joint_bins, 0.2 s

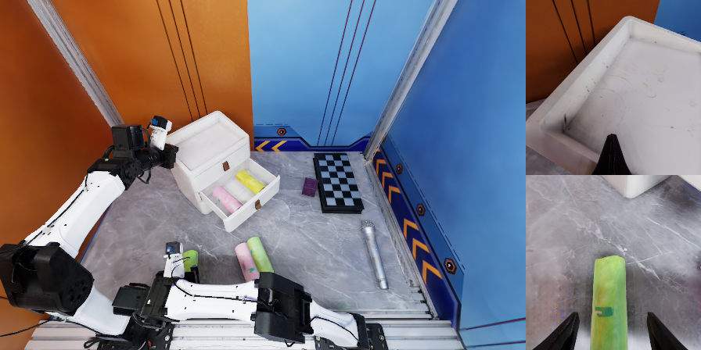R joints 85 133 117 -60 41 71, 157 176 98, 67 9 -73, 14 -99 0, 63. L joints -4 96 88 -24 13 9, 493 233 281, 82 -28 -49, -33 -94 -1, 0. Camera -58 -63 795, 65 0 -76, 0 -100 -1

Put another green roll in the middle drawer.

125 117 87 185 117 125 203 128 128 128 128 128 128 1
